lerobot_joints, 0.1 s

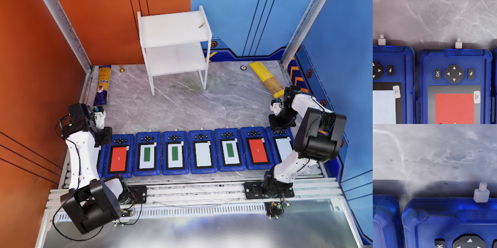R joints -17 95 59 -54 -1 -18, 266 -386 53, 2 0 -100, 2 -100 0, 0. L joints 22 60 48 -58 8 21, 213 367 136, 36 1 -93, 1 -100 0, 0. Camera -179 48 912, 50 -2 -87, -4 -100 0
{"right_j1.pos": -17.1, "right_j2.pos": 94.7, "right_j3.pos": 58.7, "right_j4.pos": -53.8, "right_j5.pos": -0.9, "right_j6.pos": -18.2, "right_grip.pos": 0, "left_j1.pos": 21.9, "left_j2.pos": 59.6, "left_j3.pos": 47.7, "left_j4.pos": -57.8, "left_j5.pos": 8.1, "left_j6.pos": 20.6, "left_grip.pos": 0}

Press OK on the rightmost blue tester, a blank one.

{"right_j1.pos": -18.0, "right_j2.pos": 96.5, "right_j3.pos": 56.7, "right_j4.pos": -51.8, "right_j5.pos": -0.8, "right_j6.pos": -19.0, "right_grip.pos": 0, "left_j1.pos": 21.9, "left_j2.pos": 59.6, "left_j3.pos": 47.7, "left_j4.pos": -57.8, "left_j5.pos": 8.1, "left_j6.pos": 20.6, "left_grip.pos": 0}
